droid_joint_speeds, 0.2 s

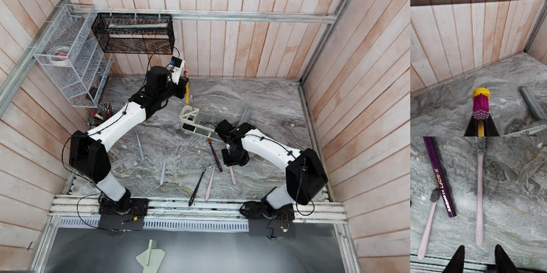R joints 40 82 57 -64 1 29, 177 -152 83, 0 0 -100, 20 -98 0, 35. L joints -28 94 79 -6 3 -2, 453 56 290, 80 -49 -35, -51 -86 5, 8. Camera -198 -47 961, 50 2 -87, 3 -100 0

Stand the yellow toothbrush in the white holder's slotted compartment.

[-0.01, 0.02, -0.09, 0.12, -0.01, -0.02, 0.63, 0.03, -0.02, -0.14, 0.20, 0.07, 0.01, 1.00]
